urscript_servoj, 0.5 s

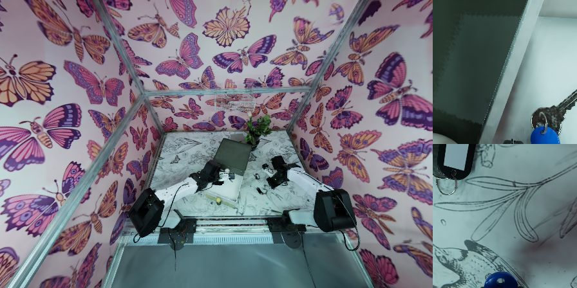R joints 7 77 43 -50 0 -20, 222 -273 43, 10 3 -99, 46 -89 2, 20. L joints -43 78 42 -6 9 53, 259 31 119, 44 -62 -65, -85 -4 -53, 0. Camera -113 69 877, 63 1 -77, -1 -100 -3
servoj([0.1308, 1.3472, 0.7527, -0.8711, -0.0049, -0.3500]) # right
rq_move(200) # right
servoj([-0.7439, 1.3530, 0.7261, -0.1038, 0.1542, 0.9305]) # left
rq_move(255) # left

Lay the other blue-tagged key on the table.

servoj([0.1265, 1.3762, 0.6907, -0.7701, -0.0305, -0.3713]) # right
rq_move(213) # right
servoj([-0.7350, 1.3954, 0.7241, -0.0323, 0.1796, 0.9447]) # left
